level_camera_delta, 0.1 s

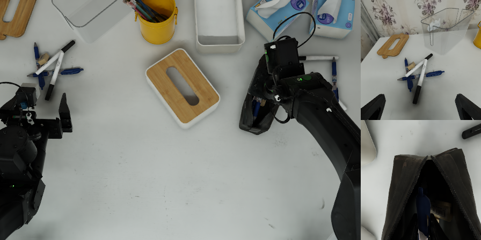R 228 827 284, -1 93 36, 94 13 -32, 13. L -298 761 230, -5 37 93, 99 13 0, 89. Camera 868, 2 97 23, 100 -2 0

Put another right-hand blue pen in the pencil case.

R502499501501501499515 L500500500
